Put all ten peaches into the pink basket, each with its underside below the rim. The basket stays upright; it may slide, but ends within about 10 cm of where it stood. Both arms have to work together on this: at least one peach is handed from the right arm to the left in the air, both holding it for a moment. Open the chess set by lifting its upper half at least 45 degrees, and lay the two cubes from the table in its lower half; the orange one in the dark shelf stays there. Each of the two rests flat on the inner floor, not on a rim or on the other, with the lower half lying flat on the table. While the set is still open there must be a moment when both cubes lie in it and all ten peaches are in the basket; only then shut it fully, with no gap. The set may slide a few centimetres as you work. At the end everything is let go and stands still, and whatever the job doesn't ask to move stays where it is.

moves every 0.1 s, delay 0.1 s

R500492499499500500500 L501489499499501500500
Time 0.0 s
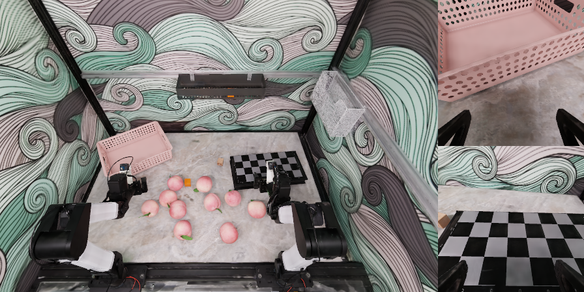C551 R553707374492534594599496510094 L399718372489555583599499513095

R499485498498499500500 L502479497499502500500
R498471492495498499500 L509460486497506500500
R495459488494497499500 L515444478497510501500
R489469466488494498500 L528450455494515501500
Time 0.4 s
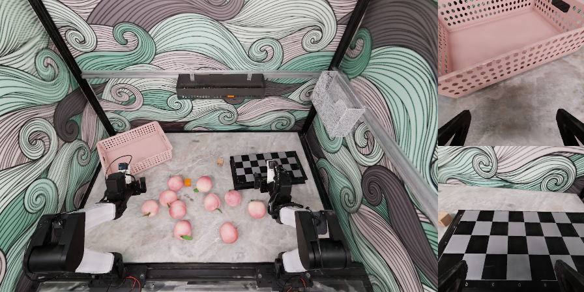C551 R553702373492536593599496510094 L400711369491557582599499512095

R483490443480492498500 L538469435488519501500
R478520423471491497500 L546495419482522501500
R475537414467489497500 L547509413479522502500
R479551417467491496500 L540530424478520502500
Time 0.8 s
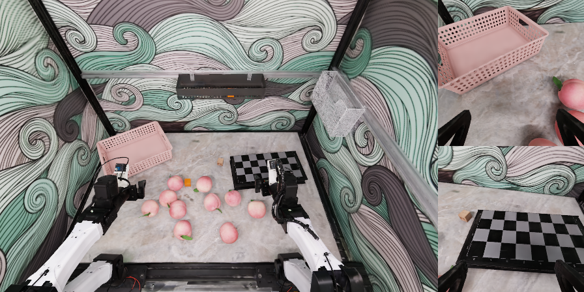C551 R548691358486544589598496517094 L411694353505556583600500494095

R485560422468493496500 L533546436479517503500
R490558436473496496500 L517554460482510503500
R496548450478498497500 L509550478487506502500
R501529470486501498500 L502526493494502501500
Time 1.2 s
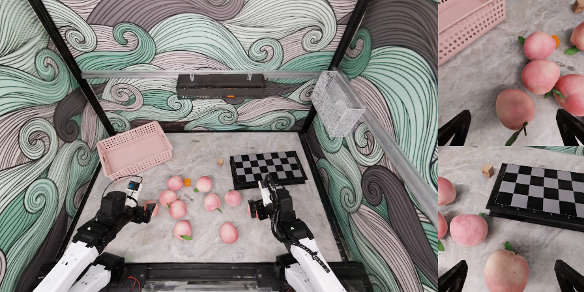C551 R541703337478564574596499529094 L422705335519569570597500474095

R503516484492502499500 L501508501
R503507492496502499500 L502496505503500499500
R502505495497502499500 L502494505504500498500
R501504496 L502495504503500498500
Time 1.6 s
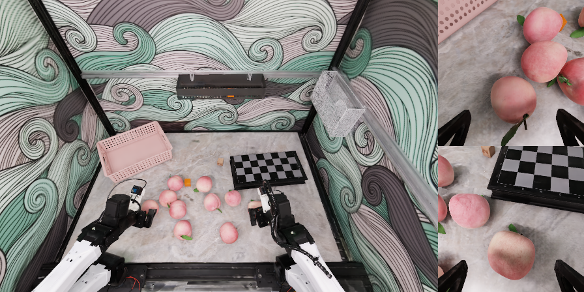C551 R541708333479570569596500529094 L422711333518573565597500474095

R501503497 L502495504503500499500
R501502498 L501496503
R501501499 L501497502
hold
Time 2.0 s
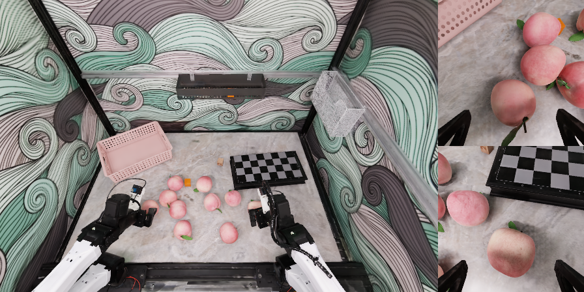C551 R541708332481571568596500528094 L422710334518572567597500474095

hold
hold
hold
R499508502 L500509502
R498516505 L501517504
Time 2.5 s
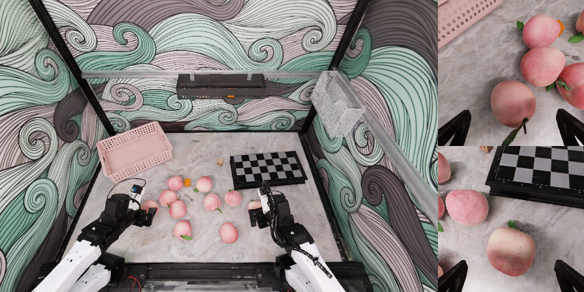C551 R541709332481571568596500527094 L422710334519572567597500474095

R497525509 L502527508
R495527514 L503532511
R494521518504500502500 L504527514
R494514521507500502500 L505518516505500498500
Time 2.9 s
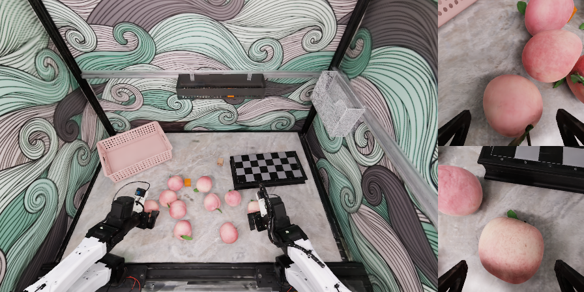C551 R541720331482576563596500527094 L423721335518575564597499474095

R494507523509500503500 L505510518507500498500
R494504522509500503500 L505507518507500498500
R495497518508500503500 L504501514506500498500
R496489515508500503500 L503495510505500498500
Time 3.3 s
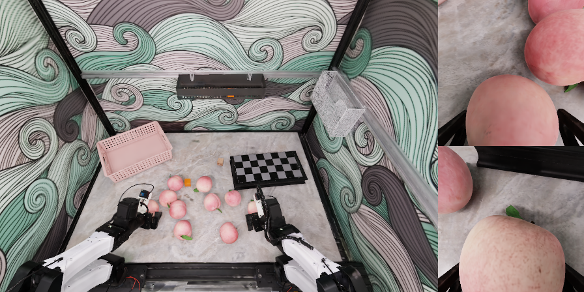C551 R540727334482576562596500527094 L423728337518575564597499474095

R497485511507500502495 L502489506504500499495
R498486507505500502495 L501490502502500499495
R499488505504500501490 L500492501501500500490
R499491504503500501490 L499495500499500500490
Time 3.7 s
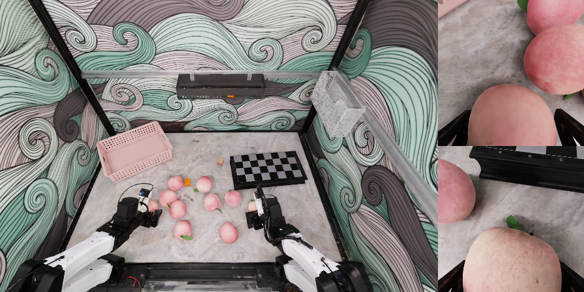C551 R540725336481573566596500528089 L424726339519571568597499474089

R499492504501500500490 L500496499498500500490
R499492504501500500490 L500493500499500500490
R499492504501500500490 L501492501499500500490
R499492504501500501490 L501492502500500500490
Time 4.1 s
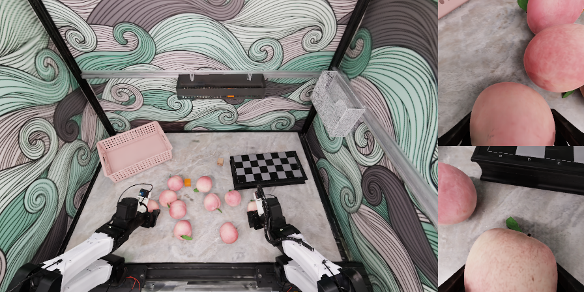C551 R540725336481572566596500527078 L424725339519572567597499474075

R499492505502500501490 L501494502499500500490
R499492505502500501490 L501494503500500500490
R499492505502500501495 L501494503500500500490
R499492505502500501495 L501493504500500500495
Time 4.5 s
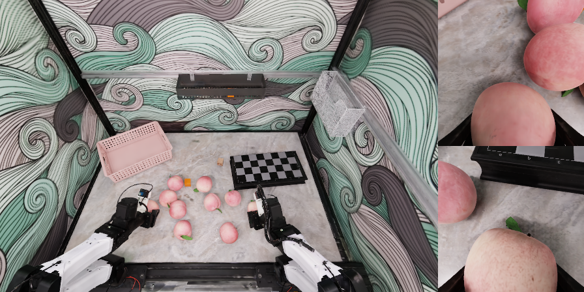C551 R540724335481573566596500527076 L424725338519572567597499474070

R498493505502499501495 L501494503500500500495
R499495504502499501505 L500497501500500500495
R499498502 L500500499500500500505
hold
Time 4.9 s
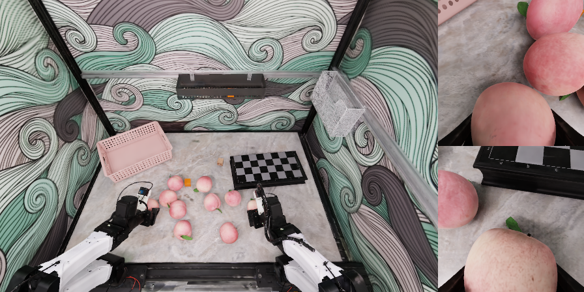C551 R540723336481572567596500527076 L424723339519572567597499474070

hold
hold
hold
R500489499500500501500 L499491498
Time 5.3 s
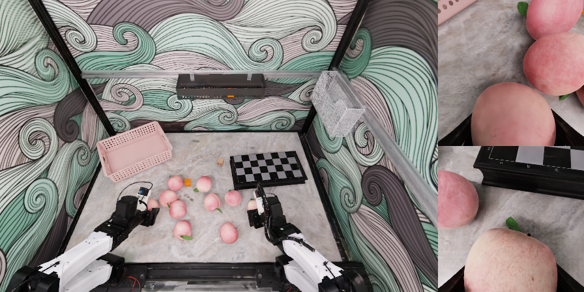C551 R540723336481572567596500528076 L424723339519572567597499474070

R501480497499500502500 L499481496
R501464494497499504500 L497463495500499500500
R500456489493498506500 L496451494500498500500
R486457492485496512500 L487451506499496501500
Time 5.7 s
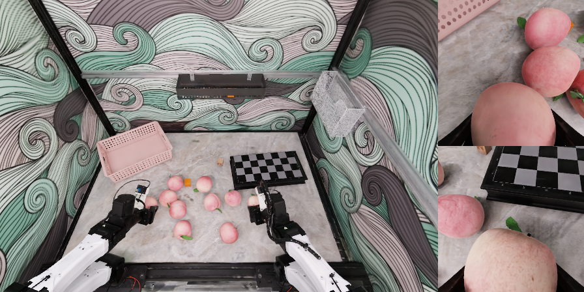C551 R540712338478568570596503527076 L424714339519569570597499474070

R472461496478494518500 L479458517496494501500
R452478511473492524500 L470477539495493502500
R439493522470492529500 L470490555496495502500
R430501531471493531500 L472497567499498501500
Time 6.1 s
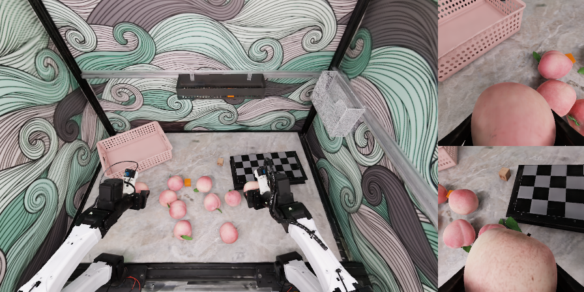C551 R532695345463570561592522531076 L416699348512569571599499485070

R424497536474493533500 L474490576505499501500
R421484542479494534500 L474480584511499501500
R421478547481495535500 L473476587513498501500
R421479546480494535500 L472479587511497501500
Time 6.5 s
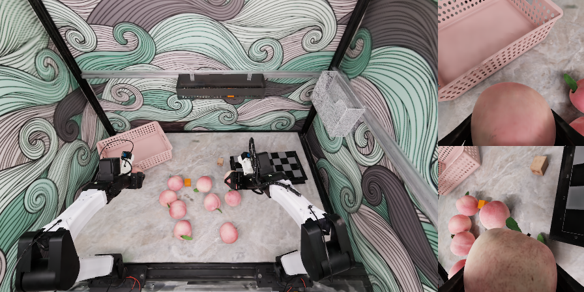C551 R511696359439569538579556526076 L406701370507572569600498492070

R422482544478494535500 L471482585510496501500
R422483543477493535500 L470484584509496501500
R422483542477493534500 L469487582508496501500
R421485537478493532500 L467489581506495501500
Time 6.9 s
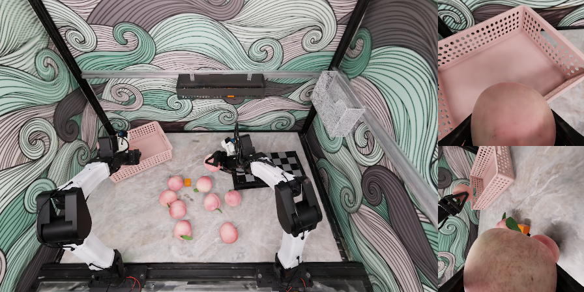C551 R488692378417551524555582515076 L396697397502567574600499499070

R421488531479493530500 L467492579505494501500
R429494517483493523500 L469505572503494500500
R438500507486494517500 L470518564501493500500
R454502500490496511500 L476541546499493499500
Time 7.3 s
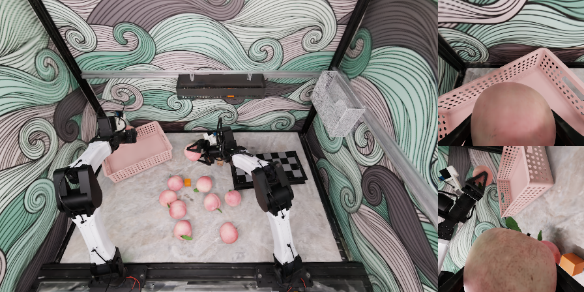C551 R466691389406530513531595503076 L386692425498560580600499503070

R465502500493498508500 L481556532498494499500
R479503499495499505500 L487564517498495499500
R489505500497499503500 L490559514501496500500
R493507499497499501500 L491547512504497501500
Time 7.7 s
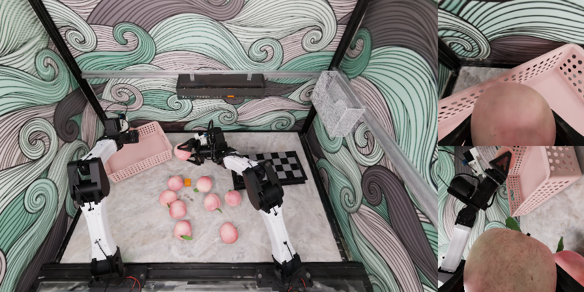C551 R456690390403523510523597498076 L381708434495564577600498508070

R494509499 L492543510504497501500
R494510499 L493537508503497501500
R495511498 L493534506503497501500
R495511497 L494524503502498501516
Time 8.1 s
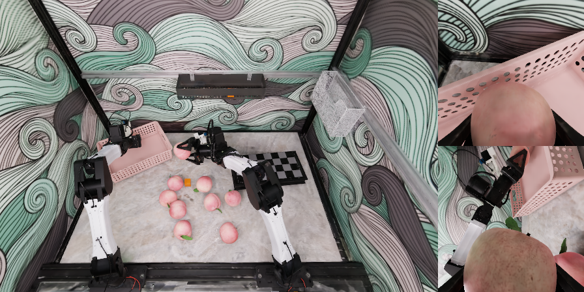C551 R456689390403522510522598498076 L380719436493562578599498510070

R496508497 L495516502502498501516
R497503497 L495513501501499501510
R498500498 L496514500
L496515499
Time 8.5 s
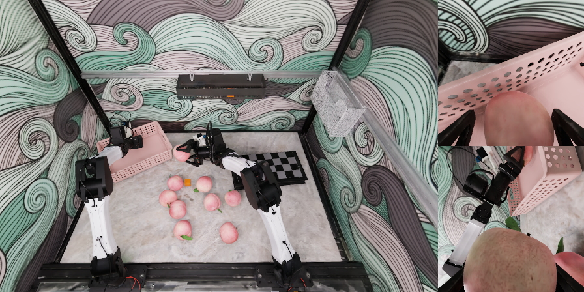C551 R455692389403523508522597496076 L380720437493560580599498511085

L496516498
L496516498
L497516498
L498515498
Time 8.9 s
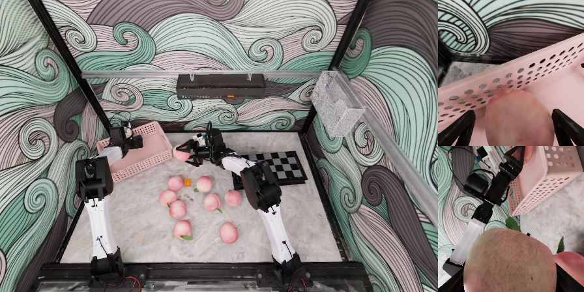C551 R455692389403523508522597496076 L380720437492559580599498511085

L499510498
L500502499
L500497501
L500496501
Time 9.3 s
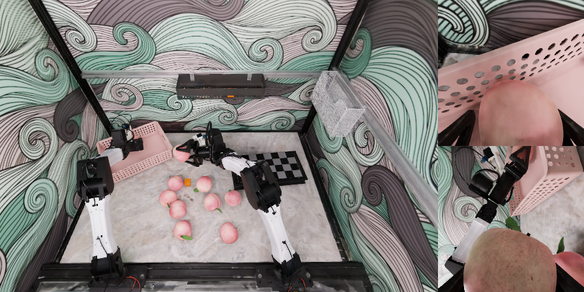C551 R455692389403523508522597496076 L379725436492561579599498512085

L500496501
L500496501
L500497501
L500497501
L500497501
L500497501
L500497501
L501481496501502500500
L502464491501503500500
L512445478501509500500
L522427467502513500500
L543424455503521499500
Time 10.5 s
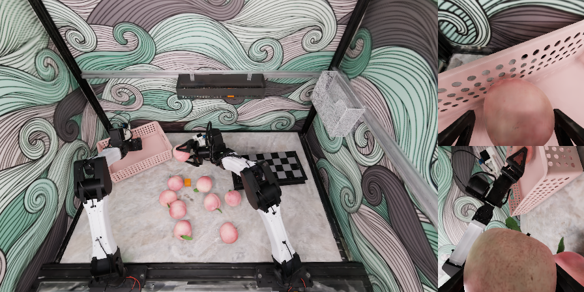C551 R455692389403523508522597496076 L380719433493562578600499509085

L559432448504527499500
L569451440501530498500
L577465438500533498500
L582470437499534498509
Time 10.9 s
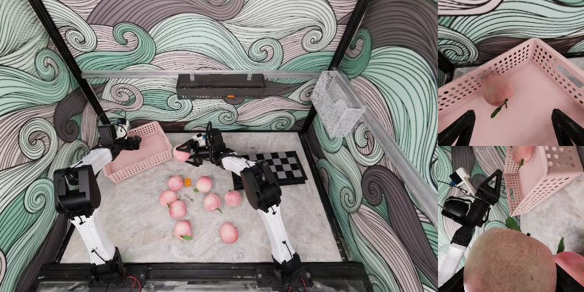C551 R455692389403523508522597496076 L392697417510558581599499488085

L581468436500534498509
L578465435501533498505
L576465434501533498500
L576468432500533498500
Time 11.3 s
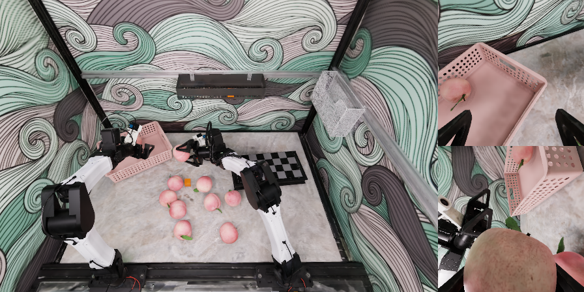C551 R455692389403523508522597496076 L415687400534556575591500459093

L575472430499533498500
L570495446497529498500
L564515463496526498500
L547526482495518498500
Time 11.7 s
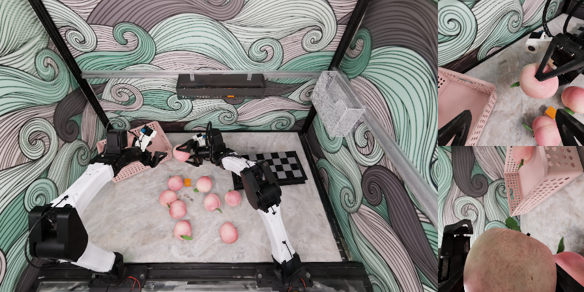C551 R455692389403523508522597496076 L437677384555553564575502434093

L532526494496512498500
L518515499498507498500
L511505498500505498500
L509500495500504498500
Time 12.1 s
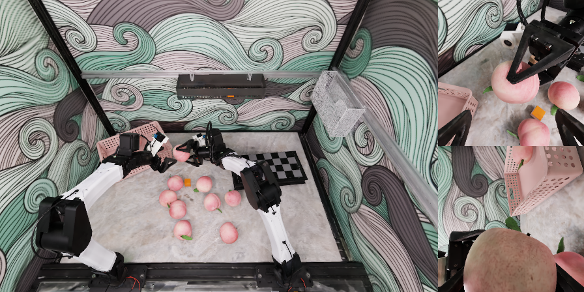C551 R455692389403523508522597496076 L445684382561556556568499427093

L509500495500504498500
L509501494499504498500
L509501494499504498500
L507502494499504498500
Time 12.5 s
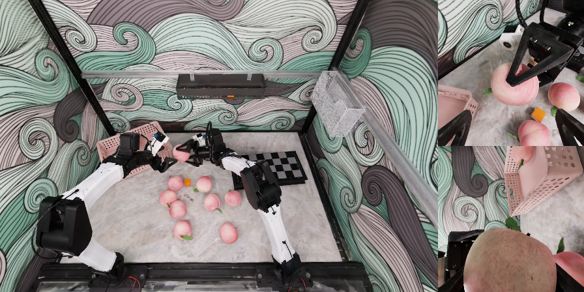C551 R455692389403523508522597496076 L446684382562555556567499426093

L504502496
L502502497
hold
hold
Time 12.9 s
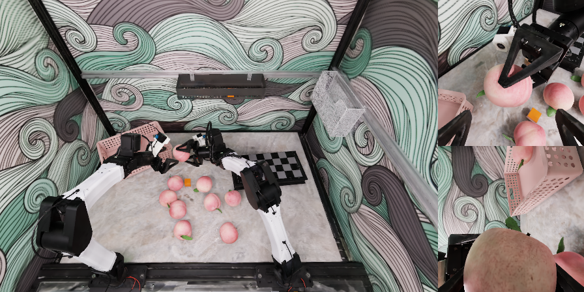C551 R455692389403523508522597496076 L448684381565554554565498424093

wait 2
L503504507
L506507513
L513512520
L517512525
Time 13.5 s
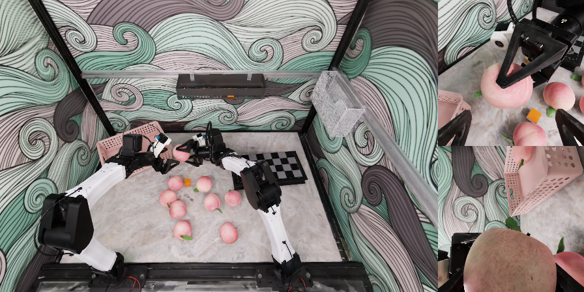C551 R455692389403523508522597496076 L449687382565555552564496423093

L518505528503498500500
L517501528504496500500
L513498526505496500500
L512497524504496499500
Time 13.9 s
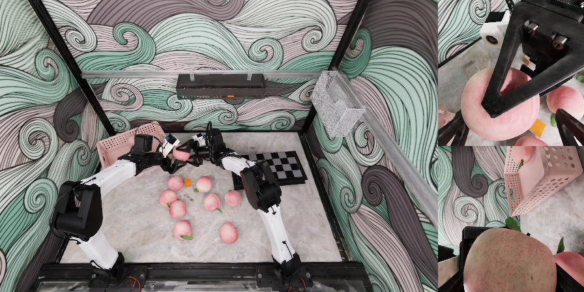C551 R455692389403523508522597496076 L455694387566557549562496422093

L506494518504496499500
L501490514503496499500
L497488510503496500495
L496488509503496500495
